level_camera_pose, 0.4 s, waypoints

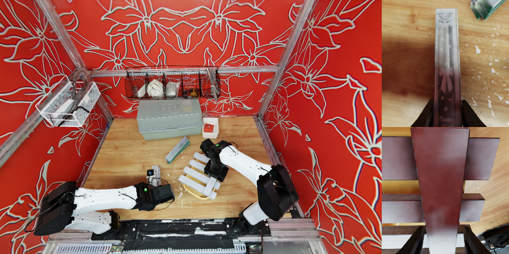R 101 765 342, 1 100 -2, 86 -2 -50, 49. L -201 802 292, -12 82 56, 98 2 18, 32. Camera 859, -2 74 67, 100 3 0
R525691335501600498586498450049 L450701323488582556598502518032

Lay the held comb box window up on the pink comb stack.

R525691336500600499586500450050 L450700323489582556598501518025
